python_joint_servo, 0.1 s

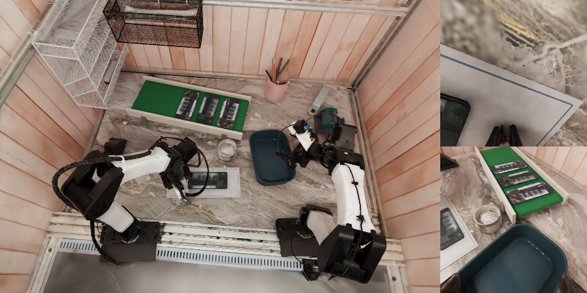R joints -16 55 39 -40 -52 -49, 247 -238 186, 55 67 -51, 77 -64 -2, 92. L joints -42 91 46 -44 -1 115, 181 147 16, 0 2 -100, -39 92 1, 10. Camera -151 0 942, 46 -2 -89, -3 -100 0
right.servo_j([-0.284, 0.955, 0.678, -0.702, -0.909, -0.849])
right.gripper.move(0.092)
left.servo_j([-0.734, 1.593, 0.794, -0.767, -0.010, 2.011])
left.gripper.move(0.010)

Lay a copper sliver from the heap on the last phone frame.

right.gripper.move(0.093)
left.servo_j([-0.735, 1.594, 0.791, -0.768, -0.005, 2.011])
left.gripper.move(0.000)
